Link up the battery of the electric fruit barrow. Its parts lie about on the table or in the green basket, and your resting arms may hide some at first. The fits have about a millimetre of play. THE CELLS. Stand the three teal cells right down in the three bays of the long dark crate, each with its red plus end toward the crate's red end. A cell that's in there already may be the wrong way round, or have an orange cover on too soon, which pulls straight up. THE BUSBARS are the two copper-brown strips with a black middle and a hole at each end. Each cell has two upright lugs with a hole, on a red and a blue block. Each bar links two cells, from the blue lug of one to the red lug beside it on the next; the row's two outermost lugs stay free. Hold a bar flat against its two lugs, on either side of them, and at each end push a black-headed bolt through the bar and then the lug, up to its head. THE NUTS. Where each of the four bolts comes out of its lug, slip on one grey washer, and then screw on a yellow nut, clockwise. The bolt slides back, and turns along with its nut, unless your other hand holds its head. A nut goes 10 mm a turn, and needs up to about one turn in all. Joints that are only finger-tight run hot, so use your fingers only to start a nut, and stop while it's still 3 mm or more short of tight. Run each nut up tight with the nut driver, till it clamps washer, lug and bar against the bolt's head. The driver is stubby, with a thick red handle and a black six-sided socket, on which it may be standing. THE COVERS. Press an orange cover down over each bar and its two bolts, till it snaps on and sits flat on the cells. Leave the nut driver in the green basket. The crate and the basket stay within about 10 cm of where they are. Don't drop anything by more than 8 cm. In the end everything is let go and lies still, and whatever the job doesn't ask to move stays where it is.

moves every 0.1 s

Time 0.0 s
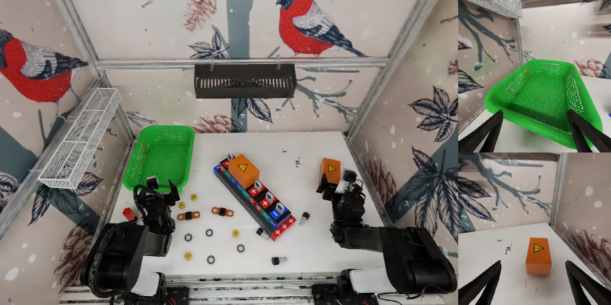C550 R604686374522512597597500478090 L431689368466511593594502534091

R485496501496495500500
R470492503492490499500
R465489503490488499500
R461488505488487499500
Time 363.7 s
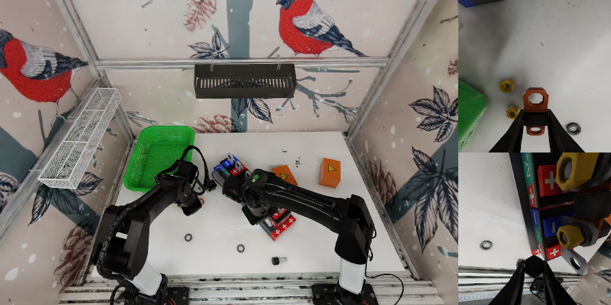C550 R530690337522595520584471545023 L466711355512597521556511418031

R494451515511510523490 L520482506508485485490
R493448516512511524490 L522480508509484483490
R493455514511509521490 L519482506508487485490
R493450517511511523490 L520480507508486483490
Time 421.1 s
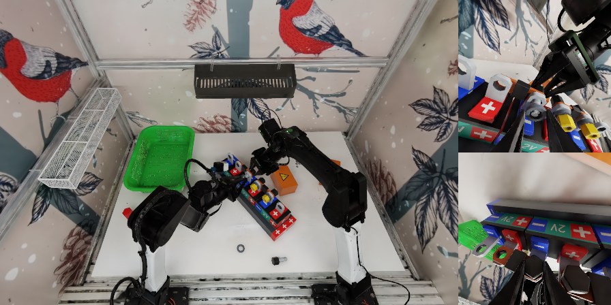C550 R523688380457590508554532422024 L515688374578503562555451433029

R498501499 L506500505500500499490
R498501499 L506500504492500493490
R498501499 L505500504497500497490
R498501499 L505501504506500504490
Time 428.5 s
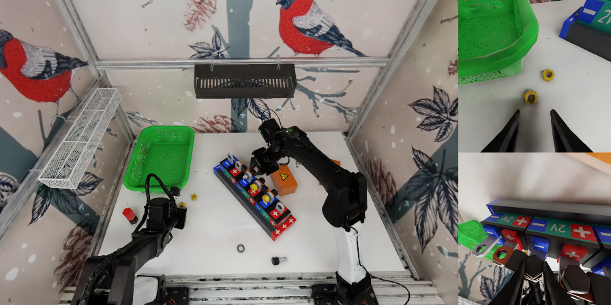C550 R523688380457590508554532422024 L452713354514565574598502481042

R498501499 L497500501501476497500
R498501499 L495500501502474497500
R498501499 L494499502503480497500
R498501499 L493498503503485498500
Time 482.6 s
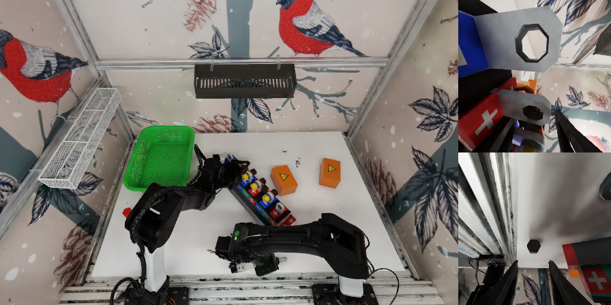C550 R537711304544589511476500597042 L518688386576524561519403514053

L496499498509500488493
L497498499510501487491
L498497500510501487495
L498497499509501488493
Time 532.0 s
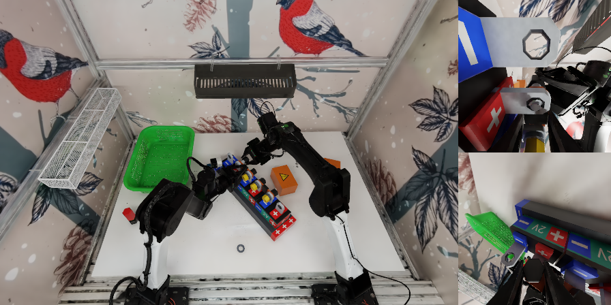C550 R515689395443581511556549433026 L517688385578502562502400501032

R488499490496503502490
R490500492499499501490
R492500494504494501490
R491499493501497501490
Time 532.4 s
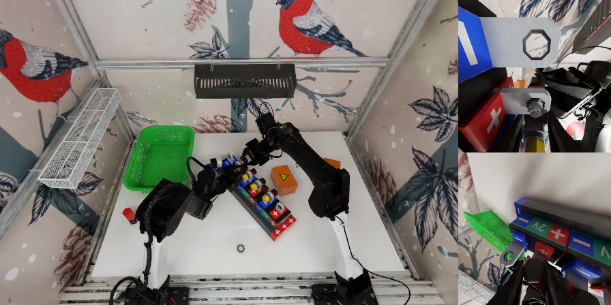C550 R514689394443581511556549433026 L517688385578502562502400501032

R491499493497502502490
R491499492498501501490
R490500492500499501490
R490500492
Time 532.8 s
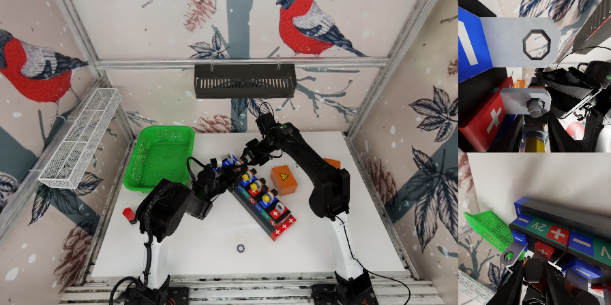C550 R514689394443581511555549432026 L517688385578502562502400501032

R490500492
R490500493
R490500493
R490500493
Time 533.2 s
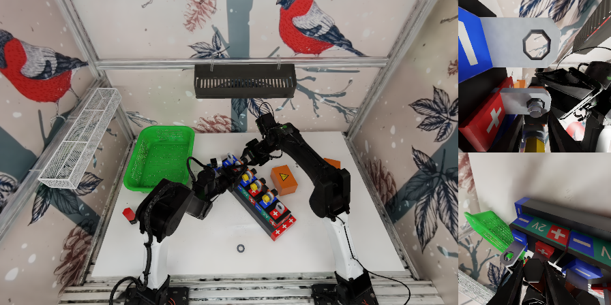C550 R514689394443581512556549433026 L517688385578502562502400501032

R491500493
R493499494
R497499497
R497499497
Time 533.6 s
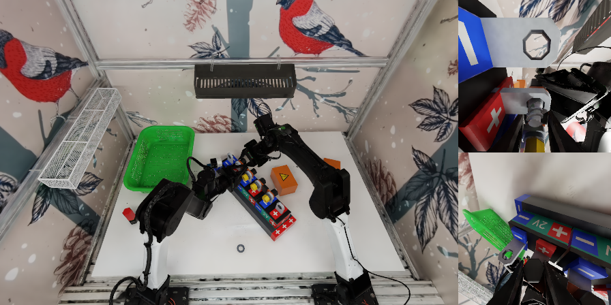C550 R513689393443581512556550434026 L517688385578502562502400501032

R497499497
R497500497
R497500497
R497500497
R497500497
R498499497
R498500497
R500500500500500500490
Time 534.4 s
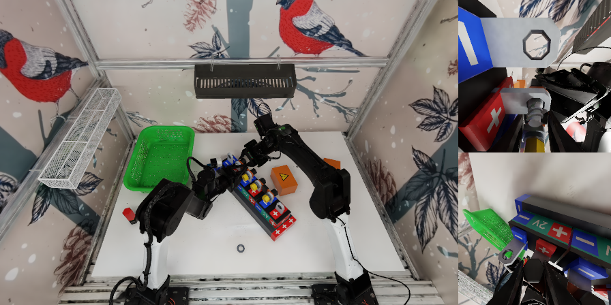C550 R513689393443581512556550434026 L517688385578502562502400501032

hold
hold
hold
R499500499499502500490 L500500500500500500517
R497500498497504500490 L500500500500499500517
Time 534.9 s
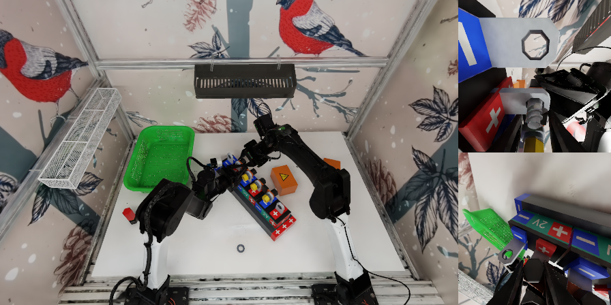C550 R513689393442581512556549433026 L517687385578501562501400500041

R497501498500500500490 L500500500500499500512
R497501498504496499490 L500505499
R497501498503497499490 L500506499497500501500
R497500498501500499490 L500506499
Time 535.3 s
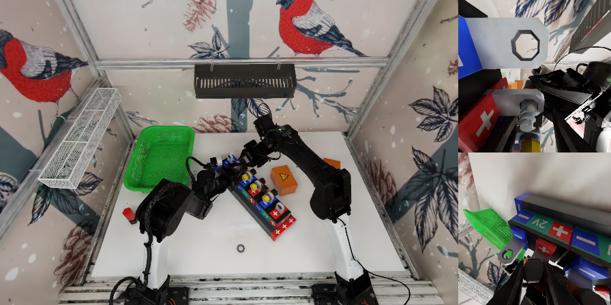C550 R512689393442581512555550433026 L517686385578500562501400499047

R497501498 L500506499
R497501498 L500506499
R497501498 L500506499
R497501498 L499506499
R497501498 L499506499
R497501498 L499506499
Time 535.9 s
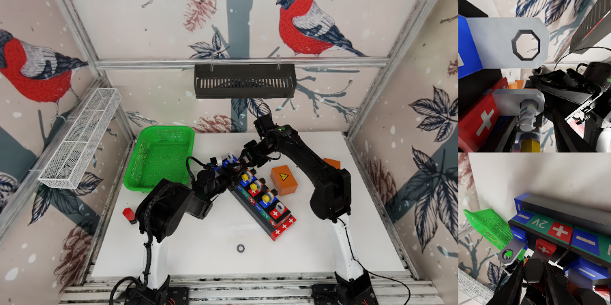C550 R512689393442581512555550433026 L517686385578500562501400499047

R497501498 L500506499
R497501498 L500505499
R497501498 L500505500
R497501498 L500505500
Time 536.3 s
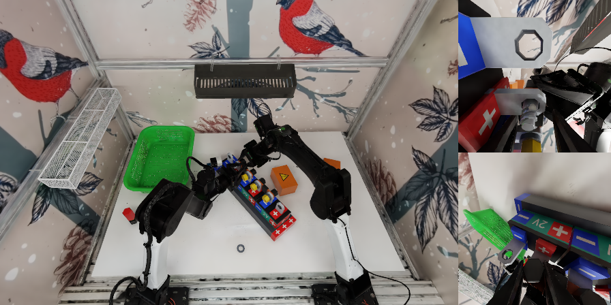C550 R512690393442581512555550433026 L517686385578501562501400500047

R497500498 L500504500
R497500498 L500504500
R497500498 L500503500
R497501498 L500503500
R497500498 L500502500
R497501498 L500502500
R497500498 L500502500
R497500498 L500502500
R497500498 L500502500
R497500498 L500502500
R497500498 L500502500
R497500498 L500502500
R497500498 L500502500
R497500498 L500502500
R497501498 L500502500
R497500498 L491502496
R497500498 L483502492
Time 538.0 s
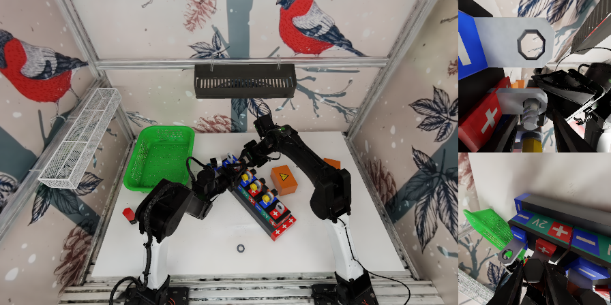C550 R512689393442581512555550433026 L516687384578501562501400501047

R497500498 L476503487
R497500498 L474501486501500501500
R497500498 L474498486
R497500498 L476491486504502500500
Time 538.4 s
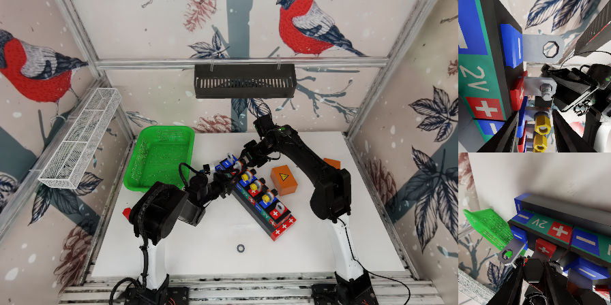C550 R512689393442581512555550433026 L509691380577506563503400506047

R497501498 L479487483504502501500
R497501498 L482488481502502502500
R497501498 L493491473498502506500
R497500498 L501493469494502511500
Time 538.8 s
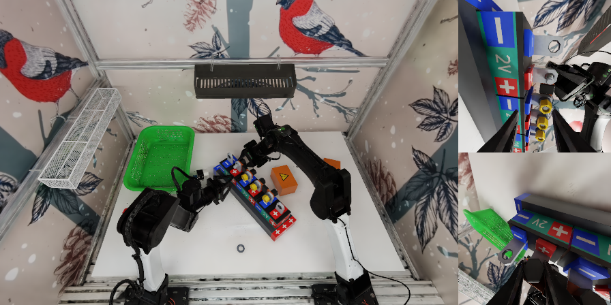C550 R512689393442581512555550433026 L503692372577513562508401512047

R497501498 L505499467491502515500
R497501498 L507506467488502518500
R497501498 L504517468485502521500
R497501498 L501524468483501523500
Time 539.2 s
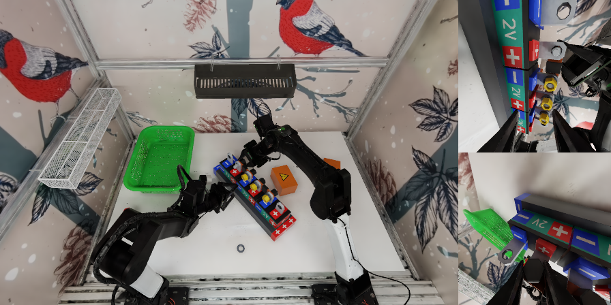C550 R512689393442581512555550433026 L507693361576533556524406523047

R497501498 L500523470485502524500
R497500498 L501517472487504524500
R497501498 L500512474489505524500
R497500498 L500510474490506524500
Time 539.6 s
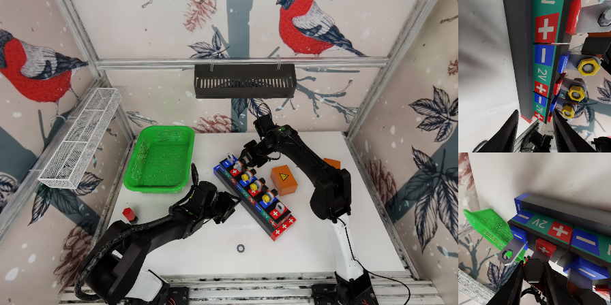C550 R512689393442581512555550433026 L508700350568559543547419536047

R497500498 L499509474491508524500
R497501498 L499509473492509524500
R497501498 L498508474493510523500
R497501498 L499509474493511523500
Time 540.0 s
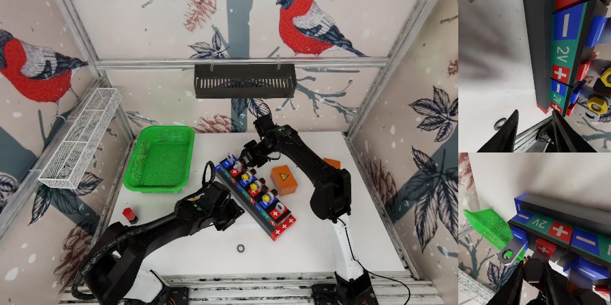C550 R512689393442581512555550433026 L510703340556577529568436537047

R497501498 L498511476493511524500
R497501498 L498513476494512524500
R497500498 L497512476495513524500
R497501498 L497511476495513523500
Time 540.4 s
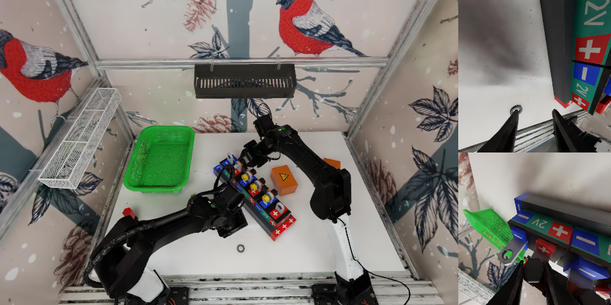C550 R512689393442581512555550433026 L511707331540590516585457530047

R497500498 L498509478496514523500
R497501498 L498509479496514522500
R497501498 L496505487498510516500
R497501498 L495504489499509515500
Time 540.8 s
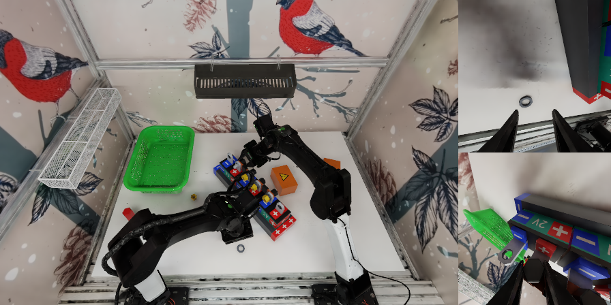C550 R512689393442581512555550433026 L512710324523597506595476519047

R497501498 L495503491499509514500
R497501498 L500503491499510513500
R497501498 L500502495500507510500
R497501498 L498501496500506509500
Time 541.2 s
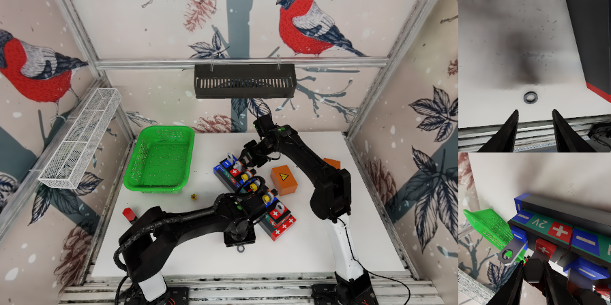C550 R512689393442581512555550433026 L512712320512599502599487511047

R497501498 L498500497501505508500
R497500498 L500500497501506508500
R497501498 L500501496500506508500
R497501498 L500501496500506508500
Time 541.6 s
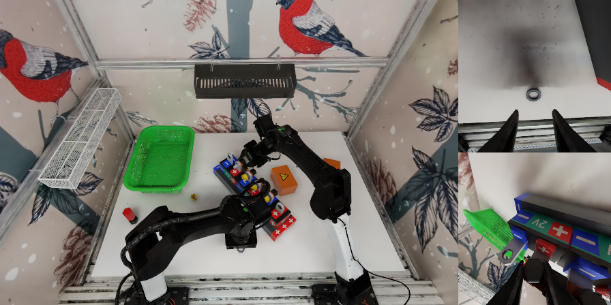C550 R512689393442581512555550433026 L511712317505600500600495505047

R497501498 L500500497500505507500
R497501498 L499499500501504505500
R497501498 L499498503501502503500
R497501498 L499498504
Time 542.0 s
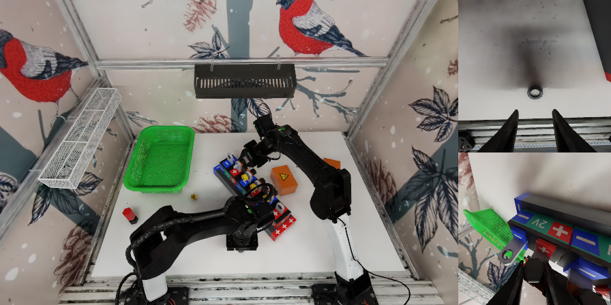C550 R512689393442581512555550433026 L511713316501600499600499501047

R497501498 L501498504
R497501498 L501498505
R497501498 L501498504
R497501498 L500499503
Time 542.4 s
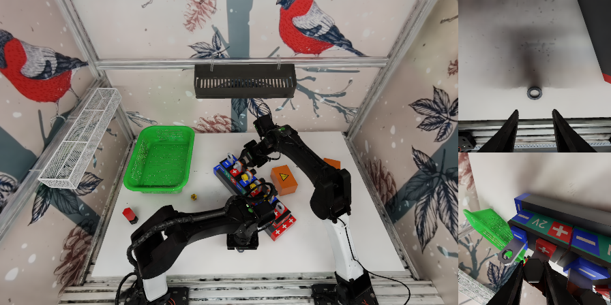C550 R512689393442581512555550433026 L511712317500600500600499500047

R497501498
R497501498
R497501498
R497500498
R497501498
R497501498 L501507503501501500500
R497501498 L500513505
R497501498 L501517506502502500500
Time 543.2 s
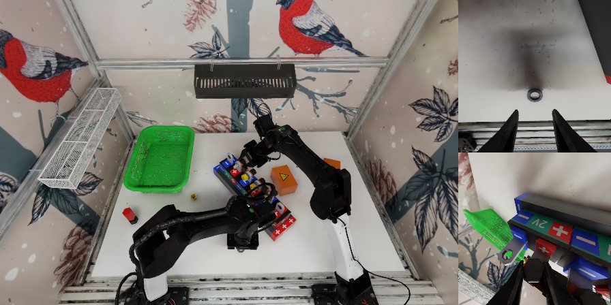C550 R512689393442581512555550433026 L511713317499600501600501499047

R497501498 L500518504
R497501498 L499517503
R497501498 L499516502
R497501498 L499515502
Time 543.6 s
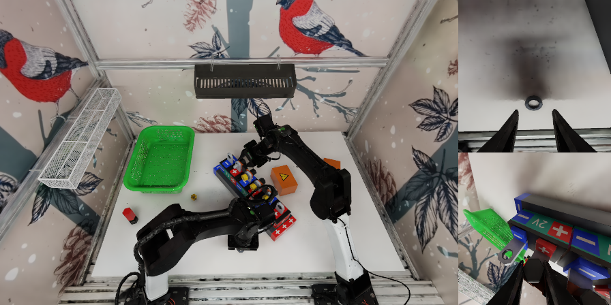C550 R512689393442581512555550433026 L512718318499600502600501498047

R497501498 L498515501
R497501498 L498514501
R497501498 L498513501
R497501498 L498510501
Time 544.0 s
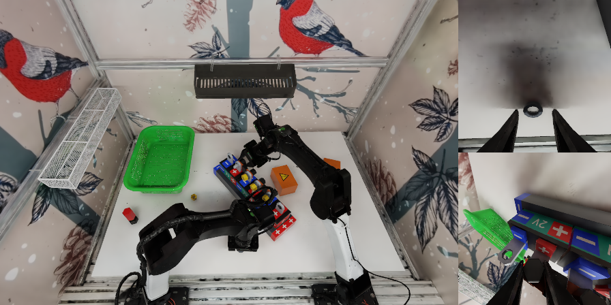C550 R512689393442581513555550433026 L512720318500600502600500497047

R497501498 L497508501
R497501498 L497506500
R497501498 L497505500
R497501498 L496505500
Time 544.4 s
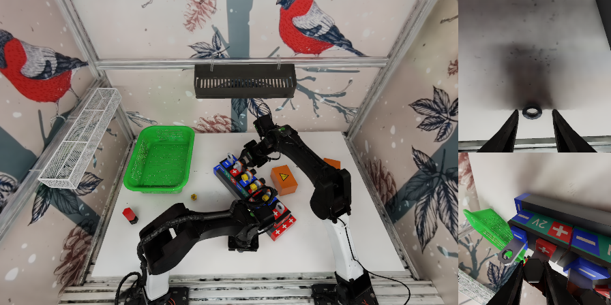C550 R512689393442581513555550433026 L512721318500600502600500497047

R497501498 L496506499
R497500498 L497505499
R497501498 L499503500
R497501498
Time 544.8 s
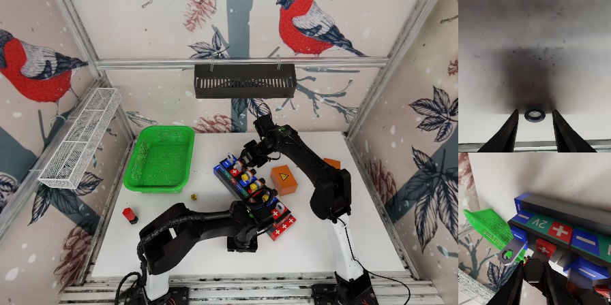C550 R512689393442581513555550433026 L512722318500600502600500498047

R497501498
R497501498 L499500500500500500460
R497501498 L499500500499500500460
R497501498 L499500500499500500473
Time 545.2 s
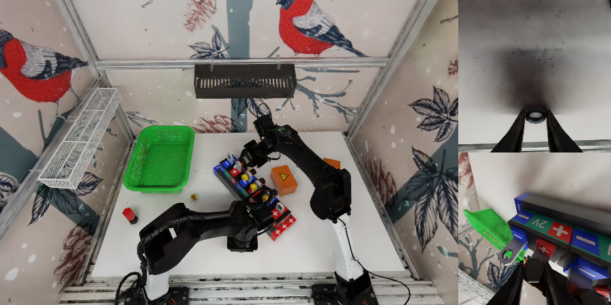C550 R512689393442581513555550433026 L512722318500600503600500498029

R497501498 L499500500499500500472
R497501498 L499500500499500500472
R497501498
R497501498
R497501498
R497501498
R497501498
R497501498
R497501498
R497501498
R497501498 L498485501499500499490
R497501498 L497471501499499497490
R497501498 L497466512501497489490
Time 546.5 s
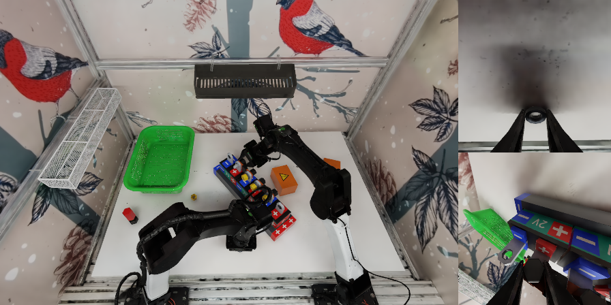C550 R512689393442581513555550433026 L510721319499600502600501499029

R497501498 L500462522503495480490
R497501498 L501465529506495474490
R497501498 L501473529507496472490
R497501498 L505477529510499472490
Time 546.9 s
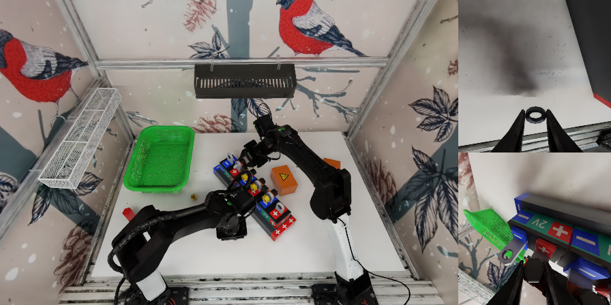C550 R512689393442581513555550433026 L505714328517598507598482508029

R497501498 L509475531513500471490
R497501498 L512471535516502470490
R497501498 L513468537519502470490
R497501498 L513467538521504470490
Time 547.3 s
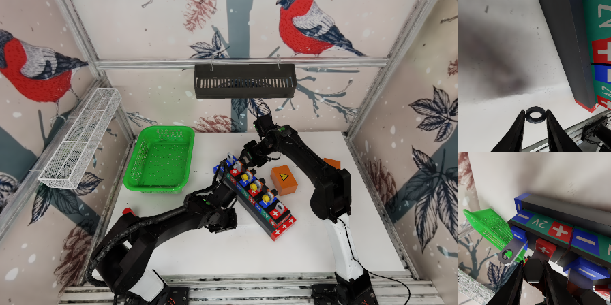C550 R512689393442581513555550433026 L502711337537591520591461509029

R497501498 L514465538523505471490
R497501498 L514463540526506473490
R497501498 L514460541528506474490
R497500498 L513458541530507475490
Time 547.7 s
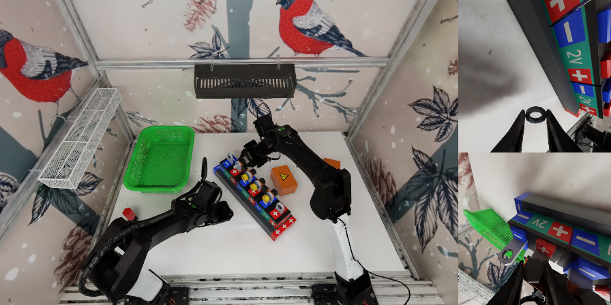C550 R512689393442581513555550433026 L500709347553577535582443501029

R497501498 L512456541532508476490
R497501498 L511453540534509478490
R497500498 L511453540536509480490
R497501498 L510456538536509482490
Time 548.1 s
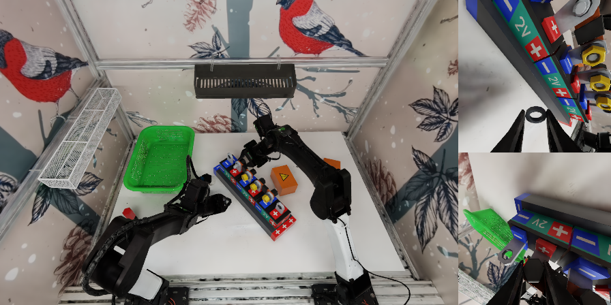C550 R512689393442581513555550433026 L499704357563560549573433487029

R497501498 L509458537536510484490
R497501498 L507456536537510485490
R497501498 L507452535539510487490
R497501498 L506451532540510489490
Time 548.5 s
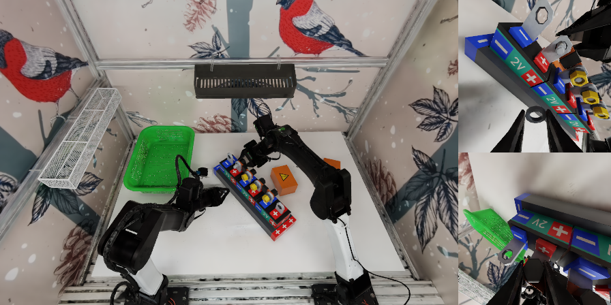C550 R512689393442581513555550433026 L497701369570538560565432466029

R497501498 L505451530541510490490
R497501498 L504451528541510492490
R497501498 L505450526539510493490
R497501498 L507448521536509494490
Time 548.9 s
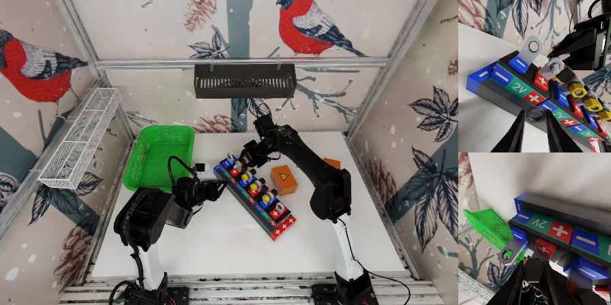C550 R512689393442581513555550433026 L496700377574522564561439450029

R497501498 L513452514529508495490
R497501498 L516460508522507496490
R497501498 L517468505516506497490
R497501498 L514473504513505498490
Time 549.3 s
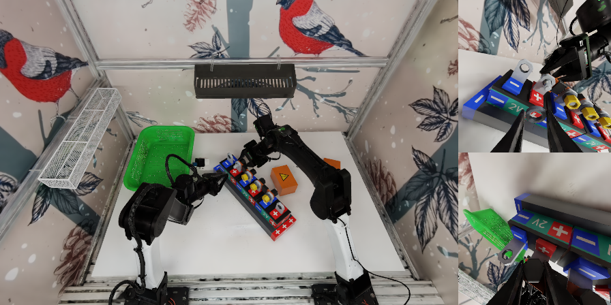C550 R512689393442581513555550433026 L497693382576510565559446439029

R497501498 L515477503511505498490
R497501498 L515478503510505498490
R497501498 L516479505509504498490
R497501498 L516480505509504498490
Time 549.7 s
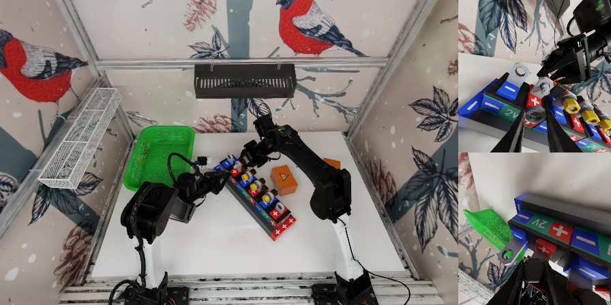C550 R512689393442581513555550433026 L499692383577508563557447437029

R497501498 L514481503508504498490
R497501498 L510483502507503498490
R497501498 L508483501507503498490
R497501498 L507483501507503498490
R497501498 L508483501507503498490
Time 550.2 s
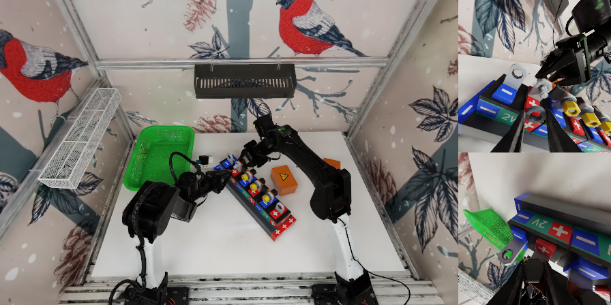C550 R512689393442581513555550433026 L500692384577508563557448437029

R497501498 L508483501507503498490
R497501498 L507484500507502498490
R497501498 L505488499505502499490
R497501498 L502493499503501500490
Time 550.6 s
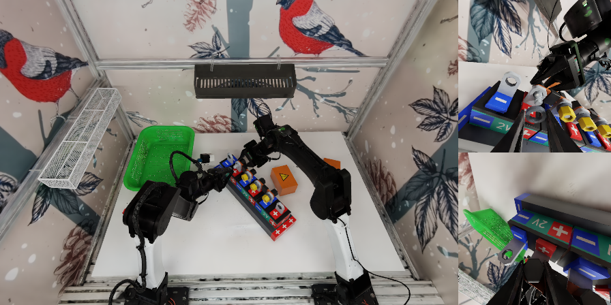C550 R512689393442581513555550433026 L502688384578504562555450434029

R497501498 L501496499
R497501498 L501497499
R497501498 L501497499
R497500498 L500497499
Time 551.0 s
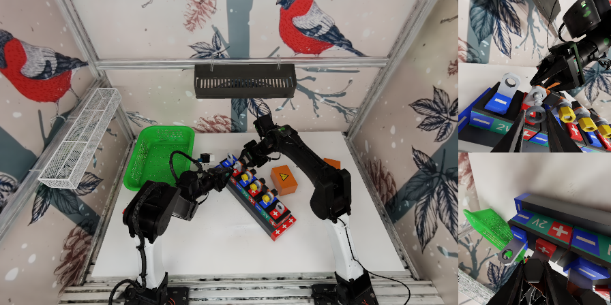C550 R512689393442581513555550433026 L502688384578504562556451433029

R497501498 L500497499
R497501498 L500497499
R497501498 L500498500
R497501498 L500498500
R497501498 L500498500
R497501498 L500498500
R497501498 L500498500
R497501498 L500498500
R497501498
R497501498
R497501498
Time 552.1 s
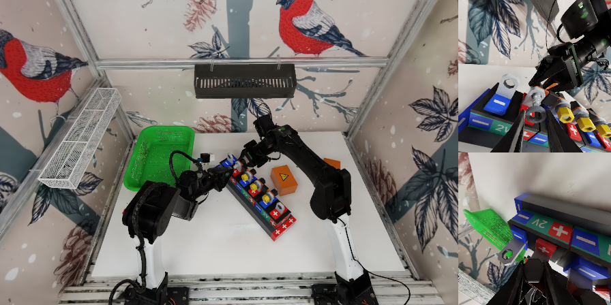C550 R512689393442581513555550433026 L502688384578503562555451432029

R497501498
R497501498
R497501498 L501500502500500499490
R497501498 L503499503
R497501498 L505499504500499498490
R497501498 L506500505
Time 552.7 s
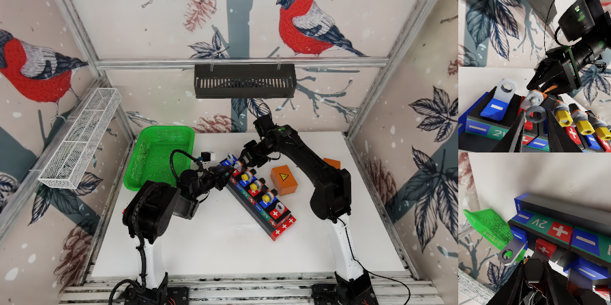C550 R512689393442581513555550433026 L503686384579501561554452431029

R497501498 L503503504
R497501498 L500505504
R497501498 L498508504498498499490
R497501498 L497508503497498499490
R497501498 L497508503497498499490
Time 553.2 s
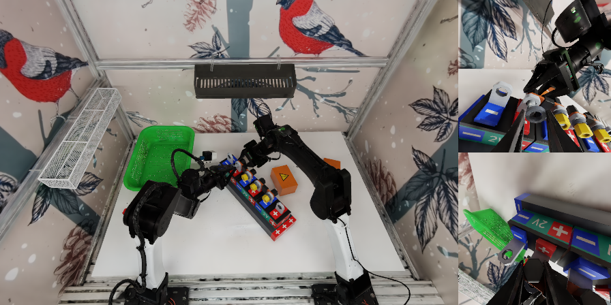C550 R512689393442581513555550433026 L504685385579500561554452430029

R497501498 L498508503498498499490
R497501498 L498508503
R497501498 L499507502
R497501498 L499502501
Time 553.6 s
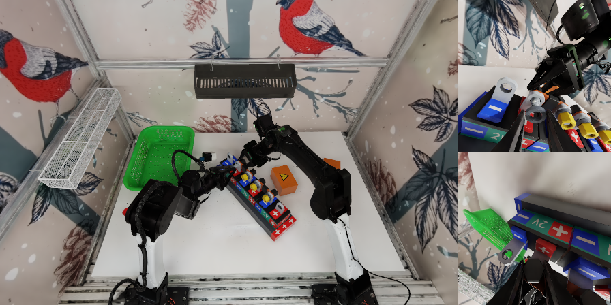C550 R512689393442581513555550433026 L504687385578501562554451432029

R497501498
R497501498
R497501498
R497501498
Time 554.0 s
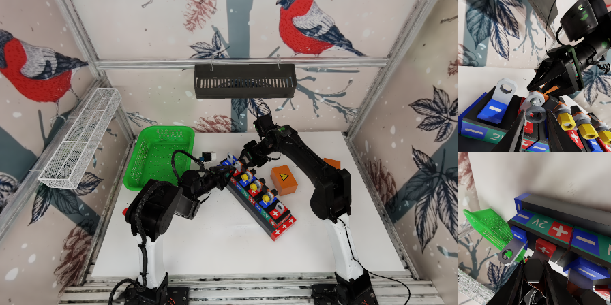C550 R512689393442581513555550433026 L504687385578501562554451432029

R497501498
R497501498 L501500500
R497501498 L502500501
R497501498 L503500503
R497501498 L504500504
R497501498 L505501504
R497501498 L506504503
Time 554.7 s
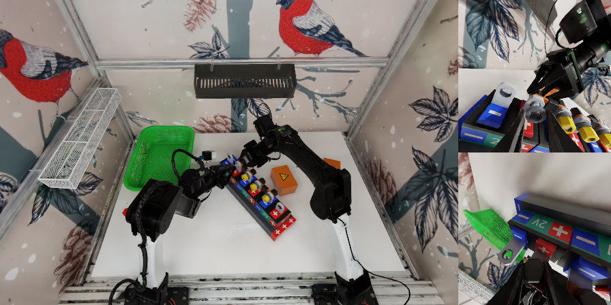C550 R512689393442581513555550433026 L504686386578500562554451431029

R497501498 L507504503502500503490
R497501498 L508504504505500506490
R496500497 L508503504498500500490
R496500497 L509503505491500494490
